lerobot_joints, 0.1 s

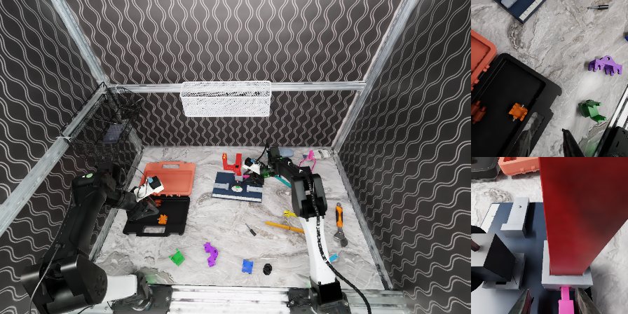R joints 12 146 113 -33 -56 -60, 507 -59 38, 6 86 -51, 100 -8 -3, 41. L joints 14 79 73 -80 32 69, 249 279 208, 19 -49 -85, -83 -54 13, 32. Camera -82 -44 870, 66 4 -75, 3 -100 -3
{"right_j1.pos": 11.8, "right_j2.pos": 145.7, "right_j3.pos": 113.2, "right_j4.pos": -33.2, "right_j5.pos": -55.6, "right_j6.pos": -60.1, "right_grip.pos": 43, "left_j1.pos": 14.4, "left_j2.pos": 79.1, "left_j3.pos": 73.5, "left_j4.pos": -80.1, "left_j5.pos": 32.1, "left_j6.pos": 68.5, "left_grip.pos": 34}

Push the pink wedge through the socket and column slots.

{"right_j1.pos": 10.0, "right_j2.pos": 145.0, "right_j3.pos": 112.9, "right_j4.pos": -34.1, "right_j5.pos": -55.6, "right_j6.pos": -61.5, "right_grip.pos": 43, "left_j1.pos": 12.3, "left_j2.pos": 71.6, "left_j3.pos": 64.7, "left_j4.pos": -79.6, "left_j5.pos": 26.9, "left_j6.pos": 64.1, "left_grip.pos": 40}
